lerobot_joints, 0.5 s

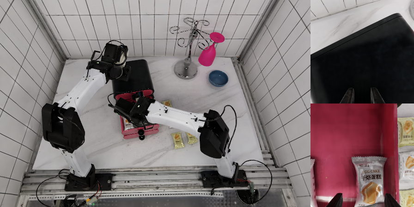R joints 62 119 105 -68 23 53, 256 47 123, 41 -9 -91, 12 -98 14, 52. L joints -18 104 93 -39 -1 -1, 469 149 201, 60 -19 -78, -31 -95 0, 22. Camera -109 22 884, 50 -2 -86, -3 -100 1
{"right_j1.pos": 62.4, "right_j2.pos": 119.3, "right_j3.pos": 104.6, "right_j4.pos": -68.3, "right_j5.pos": 23.5, "right_j6.pos": 52.9, "right_grip.pos": 56, "left_j1.pos": -18.3, "left_j2.pos": 104.3, "left_j3.pos": 93.3, "left_j4.pos": -39.3, "left_j5.pos": -0.5, "left_j6.pos": -0.8, "left_grip.pos": 24}

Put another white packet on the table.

{"right_j1.pos": 61.0, "right_j2.pos": 119.1, "right_j3.pos": 99.1, "right_j4.pos": -62.8, "right_j5.pos": 23.1, "right_j6.pos": 51.5, "right_grip.pos": 57, "left_j1.pos": -18.4, "left_j2.pos": 105.9, "left_j3.pos": 92.4, "left_j4.pos": -40.6, "left_j5.pos": -0.5, "left_j6.pos": -0.3, "left_grip.pos": 23}
